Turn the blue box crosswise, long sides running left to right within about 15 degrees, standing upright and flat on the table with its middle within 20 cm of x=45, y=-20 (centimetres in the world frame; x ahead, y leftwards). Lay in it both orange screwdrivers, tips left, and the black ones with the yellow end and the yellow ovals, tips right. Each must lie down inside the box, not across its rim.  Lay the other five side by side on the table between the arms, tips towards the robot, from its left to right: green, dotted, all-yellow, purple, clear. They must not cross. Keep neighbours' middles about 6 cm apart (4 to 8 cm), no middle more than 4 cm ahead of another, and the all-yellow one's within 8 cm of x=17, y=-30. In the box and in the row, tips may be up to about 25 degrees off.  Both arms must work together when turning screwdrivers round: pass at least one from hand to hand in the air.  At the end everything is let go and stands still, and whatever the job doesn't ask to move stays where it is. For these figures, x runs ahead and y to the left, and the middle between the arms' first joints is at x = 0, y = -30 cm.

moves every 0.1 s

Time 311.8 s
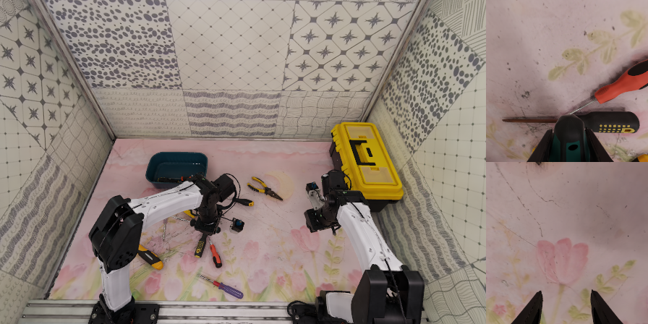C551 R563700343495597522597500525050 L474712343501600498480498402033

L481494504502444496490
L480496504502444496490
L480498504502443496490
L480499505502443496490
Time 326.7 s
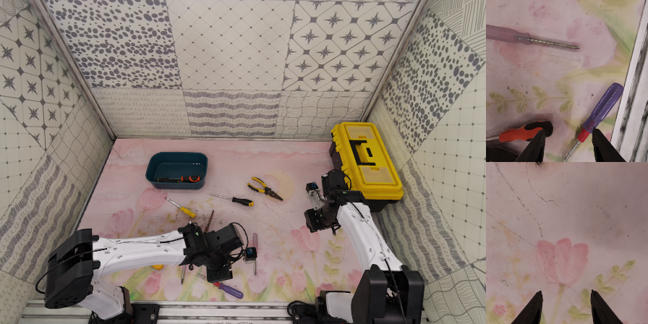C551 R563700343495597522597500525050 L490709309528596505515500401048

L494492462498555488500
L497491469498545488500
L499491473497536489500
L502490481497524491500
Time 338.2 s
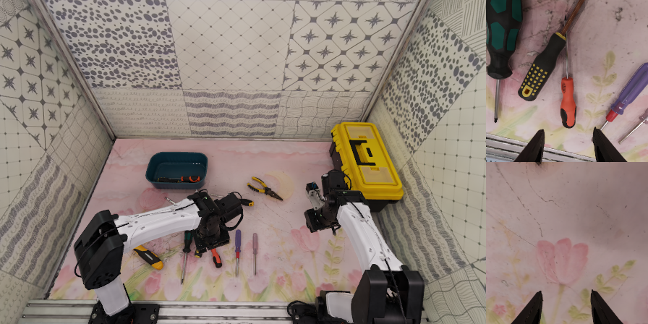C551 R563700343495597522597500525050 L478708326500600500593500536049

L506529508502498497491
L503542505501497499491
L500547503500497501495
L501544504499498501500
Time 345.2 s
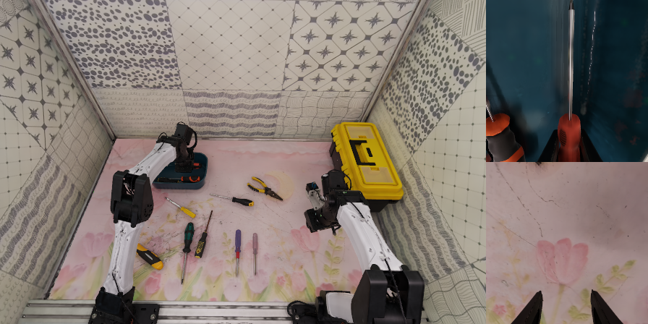C551 R563700343495597522597500525050 L444718419503593537503463593021

L492516503498499502519
L494515501498499502519
L498508500499500501515
hold
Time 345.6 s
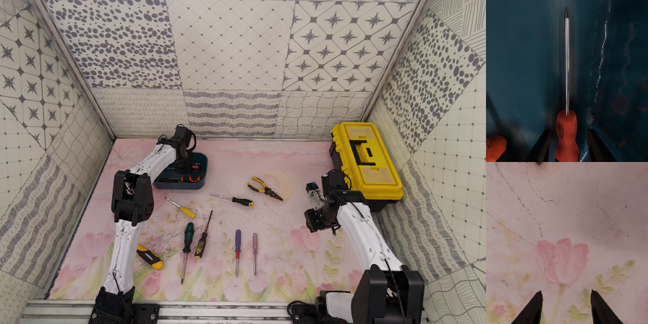C551 R563700343495597522597500525050 L442722420501593536502464593038

hold
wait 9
R493500499499494500500 L500494494498500500500
R486500497498489500500 L499488488497500501500
R469499497497475499500 L498468485496500501500
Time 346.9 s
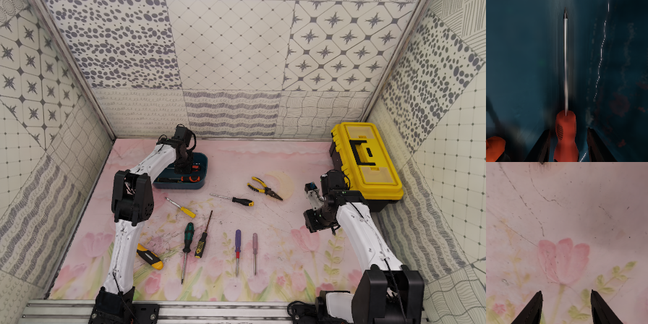C551 R563700343494598521596500527050 L442722420501593536502464593038

R453499496496463498500 L497449483497500501500
R442497497496454498500 L497432487499501500500
R439497496496450498500 L499418497505502499500
R439498495496448498500 L492423486504510498500
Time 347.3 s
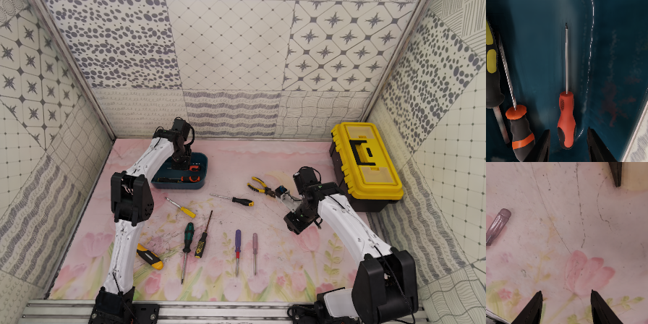C551 R546700343490598514577499563050 L442713417500595531502469595038

R438500494496447497500 L485438468499519499500
R439502493496446496500 L476454445493530500500
R439502493496446496500 L469462436491537500500
R440503492496445495500 L468468433492543500505
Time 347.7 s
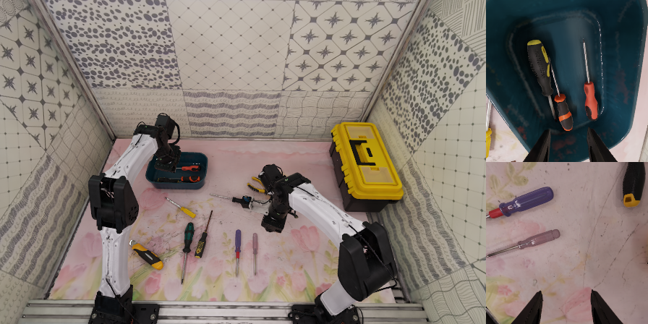C551 R523700343488599504527499596050 L433701401506597522526477594039

R441504491497445495500 L471470434494547500505
R443505490497445495500 L474475434495550501505
R445506489498445494500 L474479435496551501500
R446507491499445493500 L472484435497551503500
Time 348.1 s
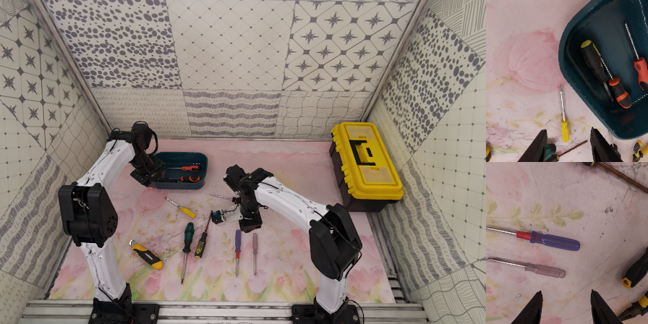C551 R504702343491600499479499598050 L422697384510599511560486579045

R447508490499444493500 L471487437499551504500
R449510490500444492500 L470491438500551505500
R451512490500443492500 L469494440501551506500
R452513491501445492500 L469499442502549507505
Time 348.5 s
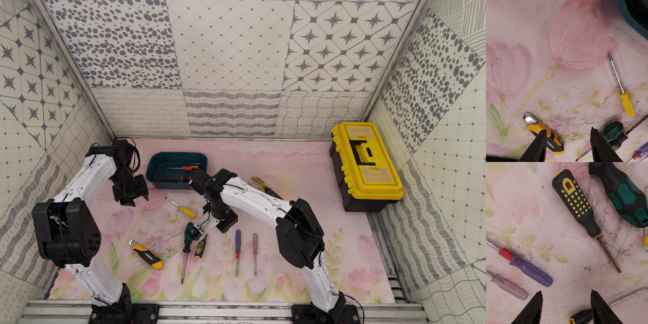C551 R481704343495600499426497568050 L411699360508600499591493540046

R453514492501446493500 L468502444502547508505
R465512492501456493500 L475501458503538507500
R477510492501465494500 L480498472504531506500
R495507492499478493500 L489495490505521504500
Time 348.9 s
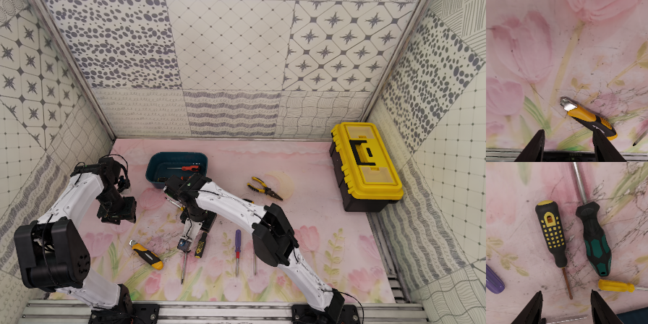C551 R466707343496600502406496533050 L403702345502600494600498507049

R504505493498487494500 L494493498505513502500
R508505493498493494500 L497492503505507501500
R508506493498495494500 L498491503505503500500
R507507493497496495500 L499491502505502500500
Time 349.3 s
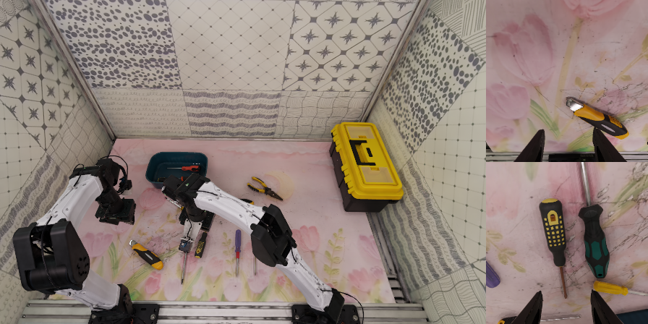C551 R466707343497600502404497526050 L402702344500600495600500499049

R507506493497497495500 L499491502505501500500
R505506494498498496500 L500492501504501500500
R503505495498499497500 L500495501
R501503497
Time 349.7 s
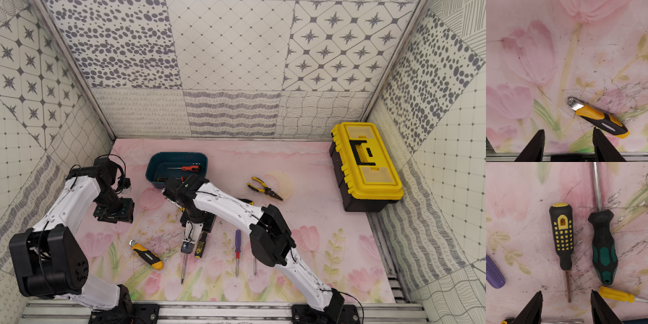C551 R467708341501600500403501524050 L402700345500600499600500498049

R501502498
hold
hold
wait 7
R495505503502498502500
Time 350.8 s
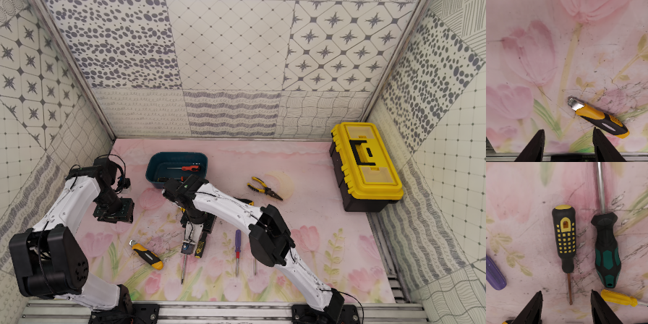C551 R468709341502600500403502524050 L402700345500600499600500498049

R491511506503497504500
R493524505502495503492
R496533504502494503492
R498533502501495502495
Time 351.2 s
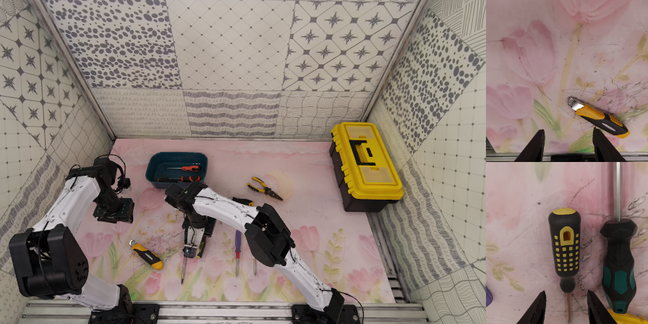C551 R468717341502600499402503521043 L402700345500600499600500498049

R498529503501497502500
R494515505502498504500
R495510505502499503500
R497506503
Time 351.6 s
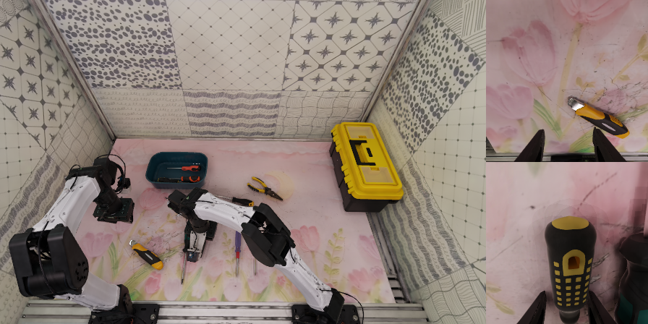C551 R468724340503600499402503518043 L402700345500600499600500498049

R498504503
R498504503
R498504503
R498504503
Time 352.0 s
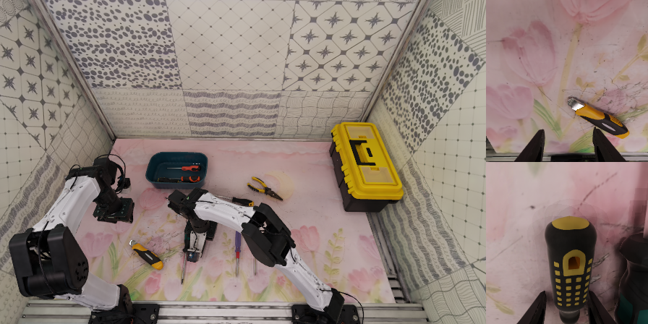C551 R468724340502600499402502518043 L402700345500600499600500498049

R498504503
R500504501500500500465
R503504500499500499465
R508497497498500496483
